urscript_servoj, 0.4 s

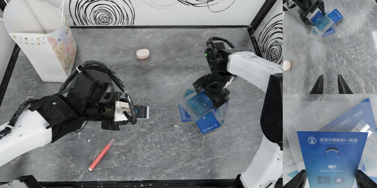R joints 6 114 77 -55 0 61, 348 -264 31, -4 0 -100, -82 -58 3, 79. L joints -43 76 51 -22 20 51, 233 20 170, 25 -68 -69, -93 4 -37, 25. Camera 3 1 721, 47 -1 -88, 0 -100 1
servoj([0.1104, 1.9922, 1.3439, -0.9642, -0.0034, 1.0600]) # right
rq_move(39) # right
servoj([-0.7490, 1.3306, 0.8919, -0.3791, 0.3415, 0.8889]) # left
rq_move(188) # left

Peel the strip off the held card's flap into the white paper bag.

servoj([0.2182, 1.8575, 1.3638, -0.9724, -0.0384, 0.9405]) # right
rq_move(78) # right
rq_move(189) # left
